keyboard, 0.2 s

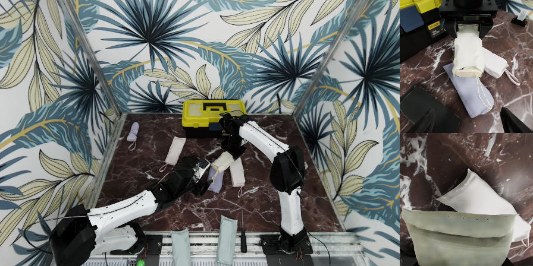R 165 781 478, 1 100 1, 68 0 -73, 53. L 27 736 350, 61 54 59, 69 0 -72, 78. Camera 881, 1 78 62, 100 -1 0

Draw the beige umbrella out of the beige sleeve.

R> x40
